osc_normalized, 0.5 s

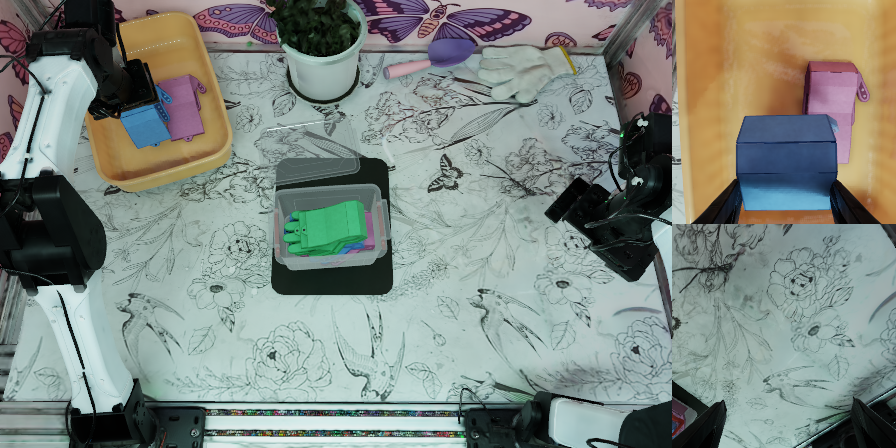R 263 -360 175, 14 -7 -99, -68 -73 -4, 91. L 538 360 121, 37 10 -92, 34 -94 4, 63. Camera 5 5 864, 38 0 -93, 0 -100 1

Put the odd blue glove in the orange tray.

[0.000, 0.000, 0.000, 0.000, 0.000, 0.000, -1.00, 0.174, 0.062, -0.272, 0.019, -0.049, 0.011, -0.10]
